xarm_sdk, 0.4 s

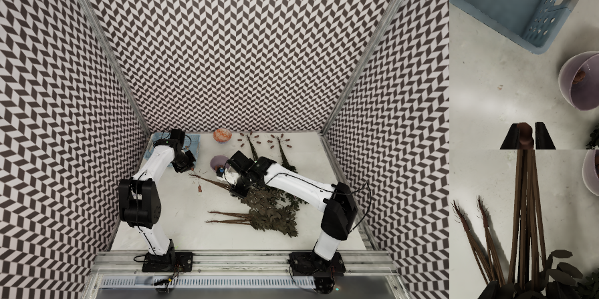R 255 25 149, 14 33 -93, 93 -37 1, 51. L 385 237 134, 24 -22 -95, 45 -84 31, 15. Camera -115 55 888, 63 2 -78, 0 -100 -2
right.set_servo_cartesian([254.9, 24.9, 148.7, 179.6, -21.1, 68.4])
right.set_gripper_position(452)
left.set_servo_cartesian([384.5, 236.6, 133.7, 162.0, -5.7, 29.9])
left.set_gripper_position(131)

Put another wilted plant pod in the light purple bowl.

right.set_servo_cartesian([252.8, 22.9, 147.7, 179.8, -20.3, 68.1])
right.set_gripper_position(422)
left.set_servo_cartesian([426.7, 236.1, 135.6, 163.6, -7.9, 28.2])
left.set_gripper_position(94)
